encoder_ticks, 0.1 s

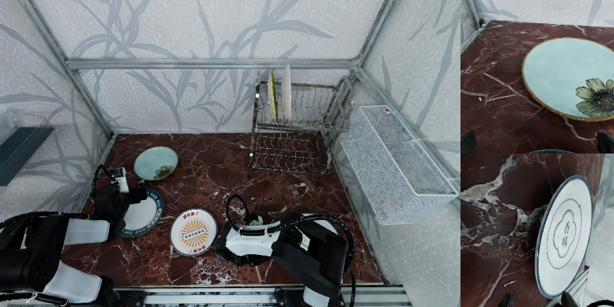R joints 63 104 51 -76 36 61, 156 -219 61, 29 -72 -63, 12 -63 77, 40. L joints 2 91 21 47 -7 -3, 384 334 84, 90 14 -41, 15 -99 0, 94. Camera -49 -59 799, 64 0 -77, 0 -100 0
2762,3234,2632,1188,2453,2738,40,2073,3085,2285,2588,1970,2018,94

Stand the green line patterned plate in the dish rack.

2766,3255,2624,1114,2459,2745,40,2073,3085,2285,2588,1970,2018,94
